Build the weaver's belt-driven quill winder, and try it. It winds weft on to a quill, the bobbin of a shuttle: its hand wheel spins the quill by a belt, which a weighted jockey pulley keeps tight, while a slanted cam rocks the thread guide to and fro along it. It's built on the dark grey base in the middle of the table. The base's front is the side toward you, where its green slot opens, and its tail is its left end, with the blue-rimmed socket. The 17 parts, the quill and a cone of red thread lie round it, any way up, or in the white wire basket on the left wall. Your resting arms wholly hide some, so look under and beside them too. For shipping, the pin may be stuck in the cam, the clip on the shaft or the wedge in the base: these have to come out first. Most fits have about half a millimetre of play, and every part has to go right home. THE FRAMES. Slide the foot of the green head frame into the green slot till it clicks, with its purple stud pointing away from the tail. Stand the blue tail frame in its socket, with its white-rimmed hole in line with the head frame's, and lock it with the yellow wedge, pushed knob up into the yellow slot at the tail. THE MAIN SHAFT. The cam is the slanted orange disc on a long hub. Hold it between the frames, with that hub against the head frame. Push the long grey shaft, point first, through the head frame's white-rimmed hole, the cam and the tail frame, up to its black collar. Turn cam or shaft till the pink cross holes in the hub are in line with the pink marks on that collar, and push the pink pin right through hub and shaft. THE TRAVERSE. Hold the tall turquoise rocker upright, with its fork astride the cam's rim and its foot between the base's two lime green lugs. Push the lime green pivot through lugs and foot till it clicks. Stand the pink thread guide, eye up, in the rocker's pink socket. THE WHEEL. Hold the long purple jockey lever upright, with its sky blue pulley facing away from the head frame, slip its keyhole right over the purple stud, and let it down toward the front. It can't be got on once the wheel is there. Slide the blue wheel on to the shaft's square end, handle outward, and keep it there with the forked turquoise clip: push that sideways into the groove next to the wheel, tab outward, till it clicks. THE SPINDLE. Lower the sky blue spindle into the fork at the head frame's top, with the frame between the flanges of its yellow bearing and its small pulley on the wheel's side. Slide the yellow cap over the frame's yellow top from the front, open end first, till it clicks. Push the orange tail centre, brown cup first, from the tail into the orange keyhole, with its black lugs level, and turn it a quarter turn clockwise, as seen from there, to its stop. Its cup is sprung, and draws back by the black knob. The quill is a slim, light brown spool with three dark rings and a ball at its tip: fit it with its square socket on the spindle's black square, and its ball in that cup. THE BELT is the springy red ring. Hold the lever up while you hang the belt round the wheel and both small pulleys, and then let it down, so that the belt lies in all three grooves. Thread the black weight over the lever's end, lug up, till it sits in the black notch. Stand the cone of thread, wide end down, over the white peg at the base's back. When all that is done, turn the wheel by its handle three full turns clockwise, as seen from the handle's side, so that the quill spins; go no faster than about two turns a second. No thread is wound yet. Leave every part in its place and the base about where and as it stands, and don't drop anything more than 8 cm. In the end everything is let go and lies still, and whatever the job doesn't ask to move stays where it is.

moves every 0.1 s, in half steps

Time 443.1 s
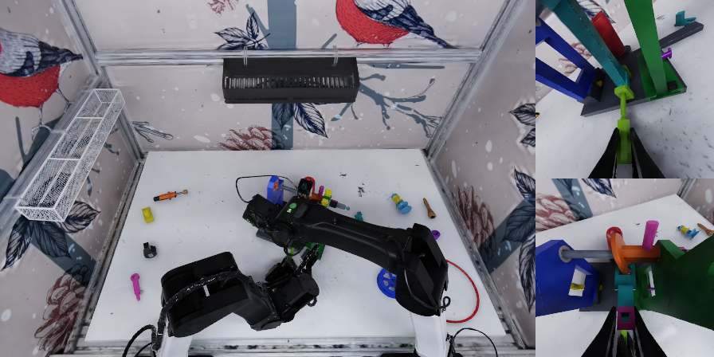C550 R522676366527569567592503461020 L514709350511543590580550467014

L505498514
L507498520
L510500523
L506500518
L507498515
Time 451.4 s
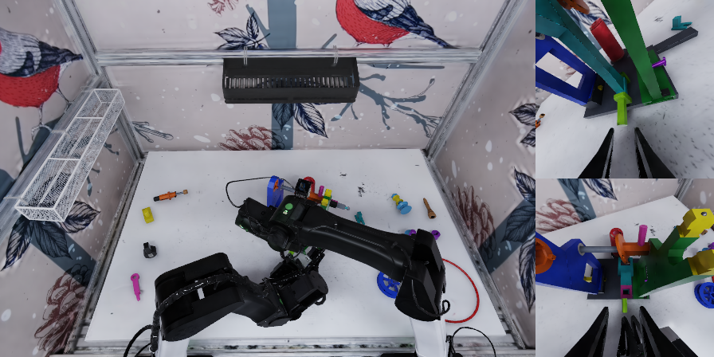C550 R520669359526570567592504461040 L516706349508545589578553466025

L460494493496490521500
L450496493495488524500
L440496494495488526500
L420500488494486535500
L404506483493484540500
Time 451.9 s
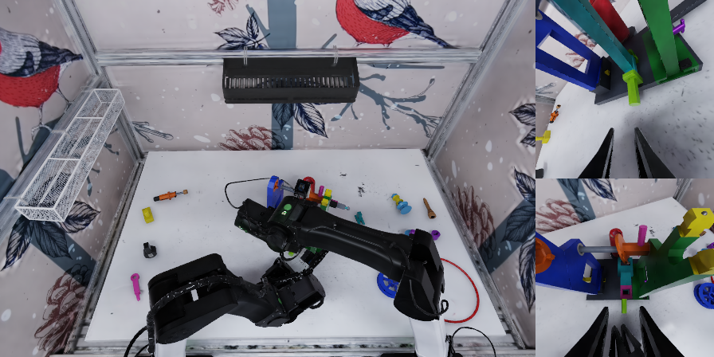C550 R520669359526569567592503460040 L507708347495549587570564468025

L381508473492484552500
L362508468491482560500
L348498463488482567500
L340488462489482571500
R492488486497490492500 L329476458486478571500
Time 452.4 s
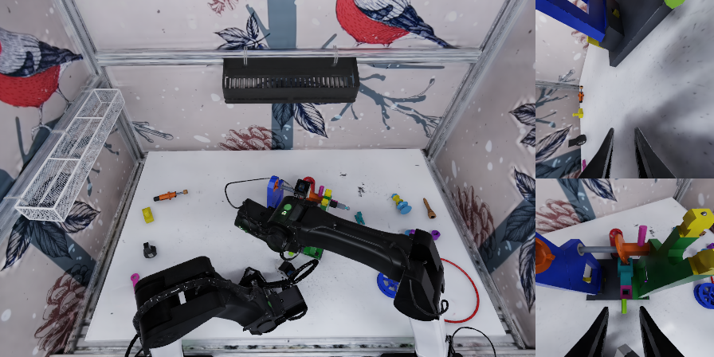C550 R520669359527569567592503460040 L483710340471550582547582467025

R484478472495478484500 L320470456482476572500
R481458452491460469500 L314466449472464559500
R485448438487446454500 L312466440465454547500
R524434449483436435500 L335478430459438519500
R560420467479432423500 L355494417455426497500
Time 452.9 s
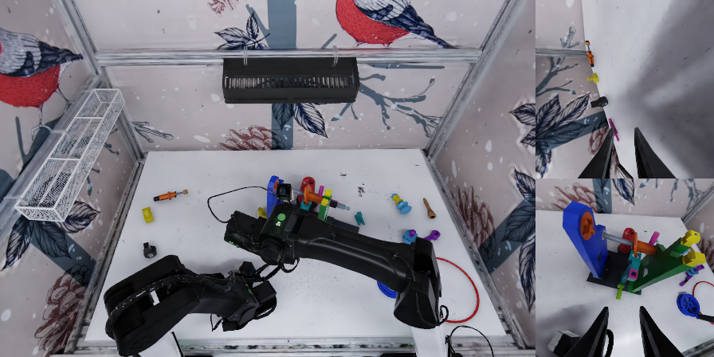C550 R515662351523568570597481487040 L451706332439551561536586465025

R615414492474436414500 L399510414458420472500
R650406508470438412500 L435518416461418456500
R683416521466444413500 L476520430471422446500
R698438522461448409500 L503518445478426441500
R697464510455450411500 L526514462485434438500
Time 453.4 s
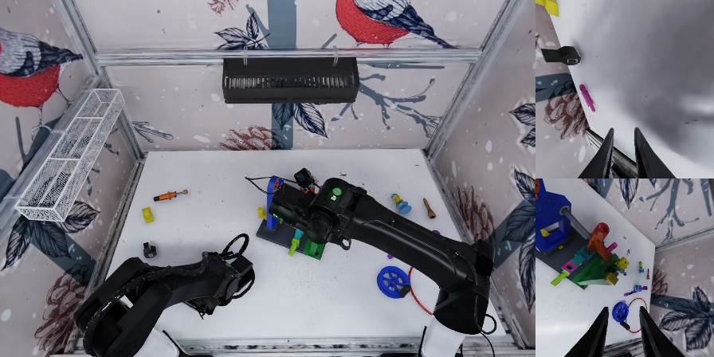C550 R544647354535567566575438523040 L442710322438576520573565480025

R690480501448450416500 L538508474488438439500
R684498490441450419500 L550498492493442432500
R681508482434450424500 L558488506496444430500
R662532481424444430500 L567466532505446421500
R645552482416442436500 L577446554510446414500
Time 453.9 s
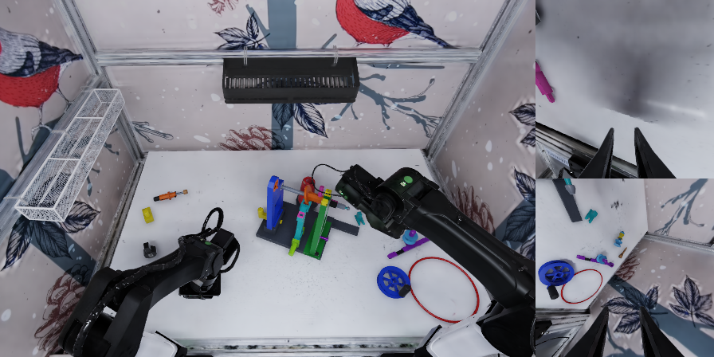C550 R582648353555567549531429563040 L451709326471595504595529514025

R611582500410434448500 L570412578519456413500
R585604518405430462500 L562386591525468415500
R554628544407428478500 L538360589531490436500
R534642564413426491500 L519344581536510455500
R517652575423428501500 L494340558533528484500
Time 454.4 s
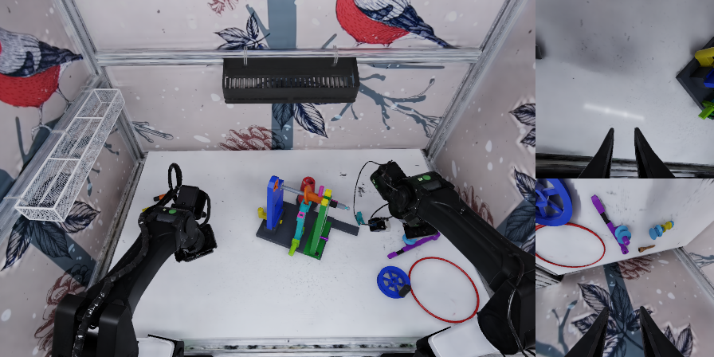C550 R601669358561575525492475596040 L456686347507597525593485533025

R510652575435432510500 L475342539532540508500
R506630564454442515500 L467362516524544525500
R505610552465452517500 L460378500520544533500
R502586536479464516500 L460408488511538534500
R505570526487474513500 L461426482507532532500
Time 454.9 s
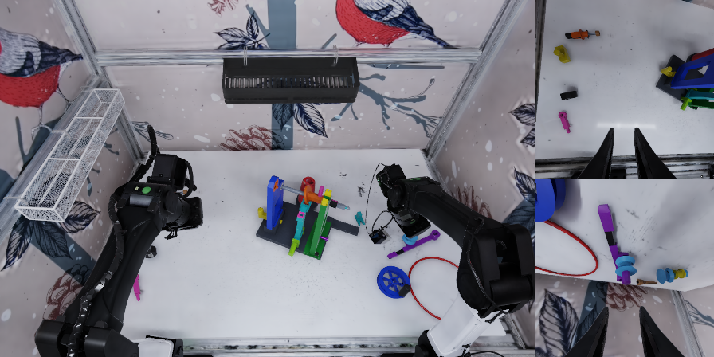C550 R606691368553583517468501595040 L451662353503592540599493509025

R500546513493482510500 L473452481503522523500
R496530505496488511500 L481472482501514514500
R492520499496492511500 L489482486500508507500
R492518493496494511500 L491482489501506504500
R493518490495496509500 L493482490
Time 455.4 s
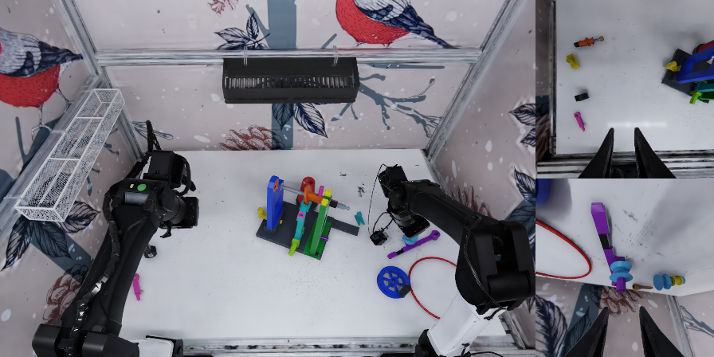C550 R606693370551584519463501593040 L449660352499592539600500503025

R494518489495496509500 L494482492
R495514491495496506500 L496482495
R498508494 L499486496
L500492497
hold
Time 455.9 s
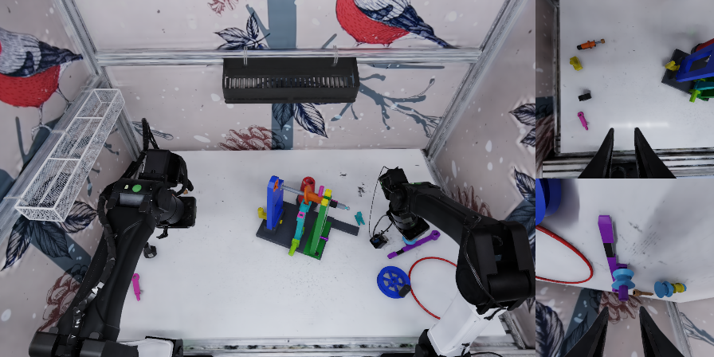C550 R605696369547586518461503592040 L448657351499591541600501501025

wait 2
R500496500
R500496500
R500496500
R500496500
R501496502
R501496502
R507506502
R512516503500502497500
R515524503
R516526505
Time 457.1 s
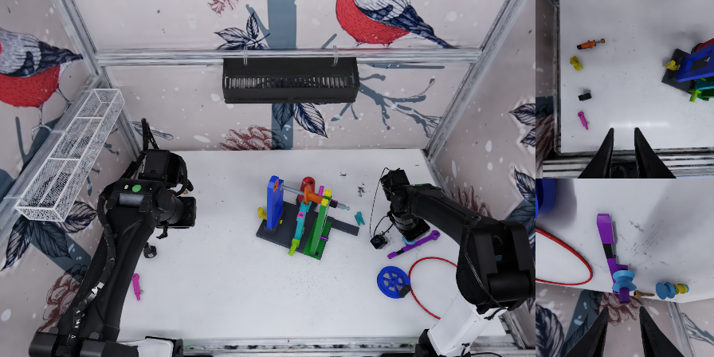C550 R606697369547586518462502592040 L448657351499591541600501501025

R515528506
R512528506
R512530506
R512532506
R514532505493500498500
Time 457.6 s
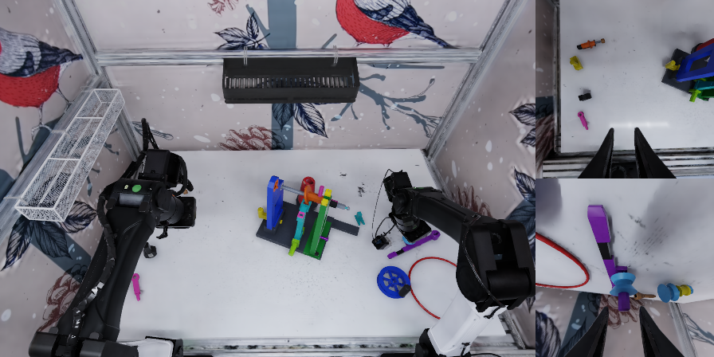C550 R608700370548586519462501593040 L448657351499591541600501501025

R510530503493500498500
R507524502
R504520502
R504518499496498498469
R503518498496498498469
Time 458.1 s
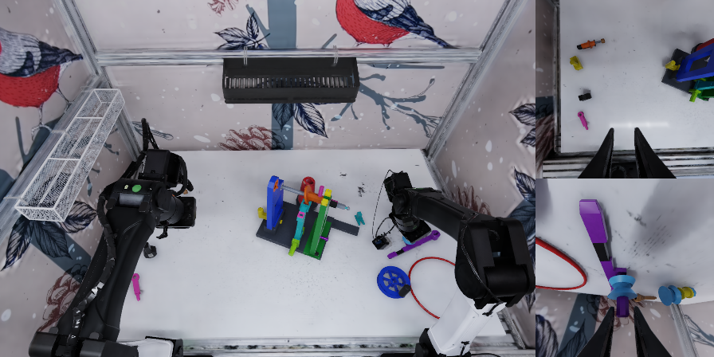C550 R609701371548586519462501593020 L448657351499591541600501501025

R503516498494498499484
R503516498
R502516496494500499495
R502516496494500499495
R502514496496500498505
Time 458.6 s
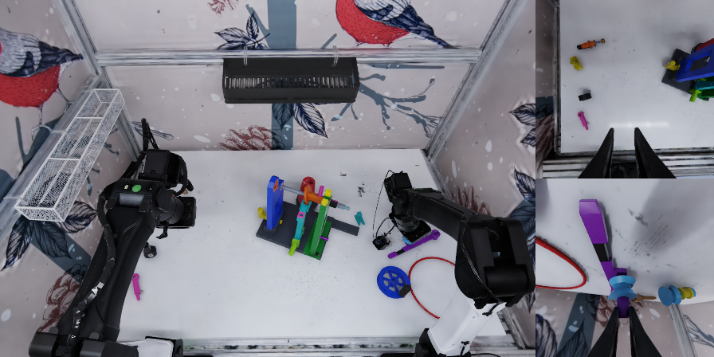C550 R609701371548585519462501592014 L448657351499591541600501501025

R502514496
R502514496
R501514494
R501514494
R501514494
R501514494
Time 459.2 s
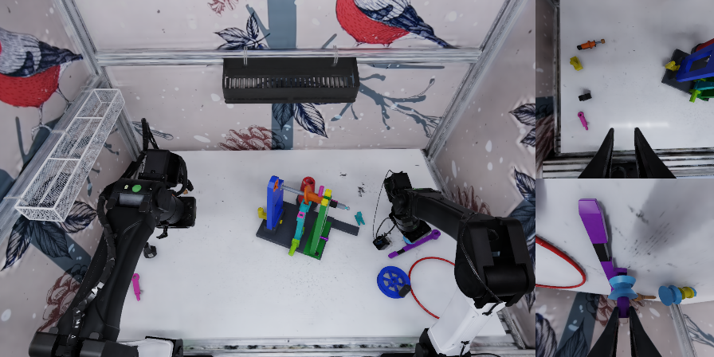C550 R610701371549585519462502592014 L448657351499591541600501501025

R498514494
R498514494
R500514493
R498514494
R498514494
R498514494
R498500494
R497486492
R497462492
R498440494
R498430497
R497424502
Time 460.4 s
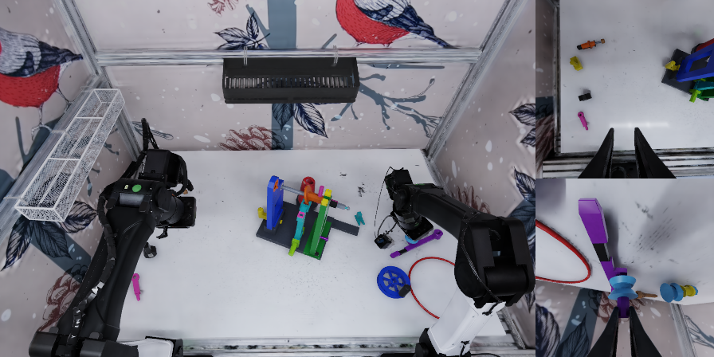C550 R610698370549585516462505592014 L448657351499591541600501501025

R497438500
R497448500505500504500
R496454501507500502500
R496454505510500503500
R496454508511500501500
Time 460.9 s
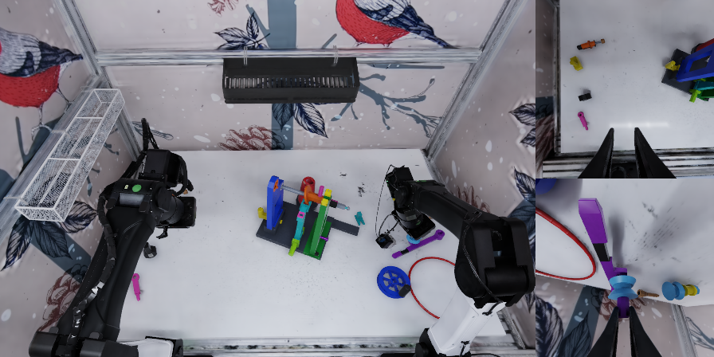C550 R610697369549586513462508592014 L448657351499591541600501501025

R496454511512500503500
R496458511511500501500
R496474505507500502500
R497492500
R499504496
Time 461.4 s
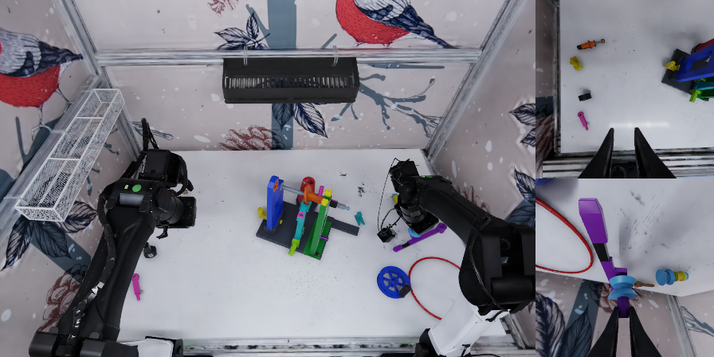C550 R610690371548586518462503592014 L448657351499591541600501501025

R499506498
R500504500
R500504500
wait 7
R494496495505506509500 L517510512504502502500
R486488488510512520500 L534520524508504504500
R470472480519520538500 L564536541515506503500
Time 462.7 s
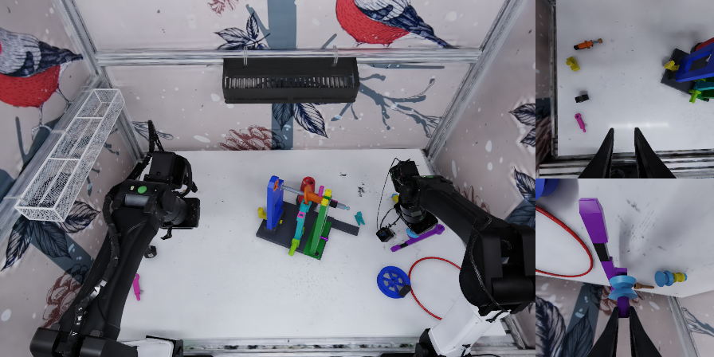C550 R608690370544588518464498593014 L451660352499591541600501499025

R458454472527528552500 L585542555522508506500
R438440459532536571500 L610548562532506506500
R422436451532540584500 L627550564540504502500
R405438449529540596500 L643546549548502496500
R394444450525540605500 L649540537553500490500
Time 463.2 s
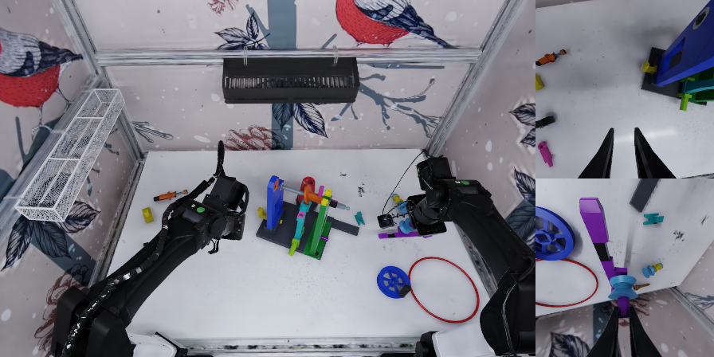C550 R599677363511594533494467594014 L477676357503585552599505487025

R383460466515536612500 L653532519555498480500
R374472481509530617500 L656526506555496473500
R372498505500522621500 L656520493553496467500
R371516526495518622500 L657514485551496461500
R382528537493510616500 L651508477549494455500
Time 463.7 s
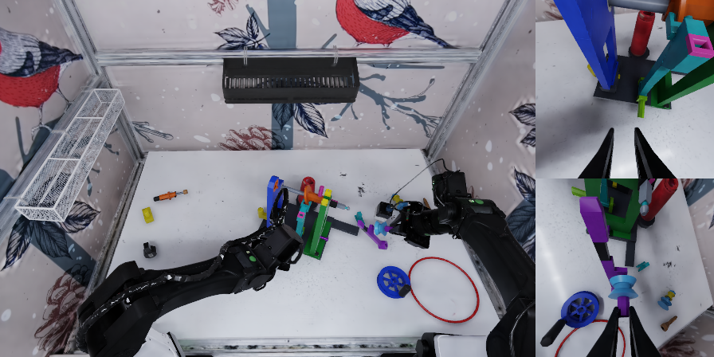C550 R581678359459583537534476591014 L509690350517570569597498478025

R391536546492506612500 L645504472543494451500
R408528541495500595500 L625496469538494451500
R417514533498496580500 L608492470532492453500
R429488532507494558500 L579486475527492459500
R438482528508496540500 L560484479522492466500
